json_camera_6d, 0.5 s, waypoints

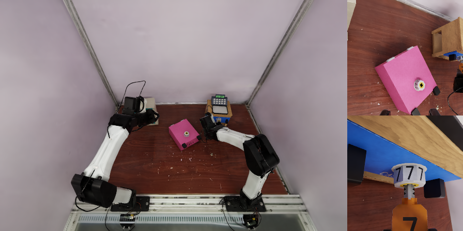R 306 72 930, 57 -18 80, 70 -40 -59, 29. L -105 9 758, 47 -6 88, 82 -33 -46, 35. Camera 873, -2 -64 -77
{"right": {"position": [0.306, 0.072, 0.930], "rotation": [-0.430, -0.897, 0.104, 0.702, -0.404, -0.587], "gripper": 0.029}, "left": {"position": [-0.105, 0.009, 0.758], "rotation": [-0.321, -0.941, 0.110, 0.823, -0.334, -0.460], "gripper": 0.035}}

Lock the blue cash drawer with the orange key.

{"right": {"position": [0.307, 0.062, 0.938], "rotation": [-0.433, -0.895, 0.106, 0.700, -0.409, -0.585], "gripper": 0.000}, "left": {"position": [-0.105, 0.009, 0.757], "rotation": [-0.317, -0.943, 0.104, 0.825, -0.328, -0.460], "gripper": 0.036}}
